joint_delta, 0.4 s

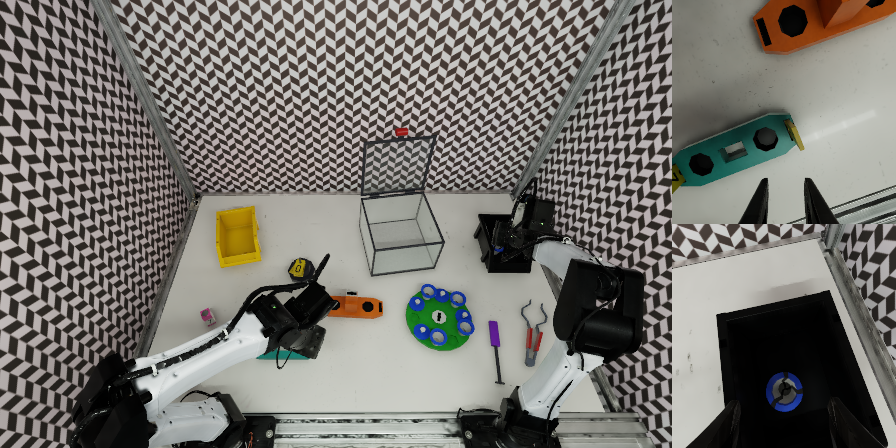R joints -14 105 68 -8 -2 0, 476 -419 109, 68 -16 -72, -23 -97 0, 59. L joints -49 69 47 -52 -8 -25, 176 138 108, 26 -11 -96, -38 -93 0, 25. Camera -117 62 886, 63 1 -77, 0 -100 -1

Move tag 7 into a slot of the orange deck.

R500500500500500500501 L461553502545417307499
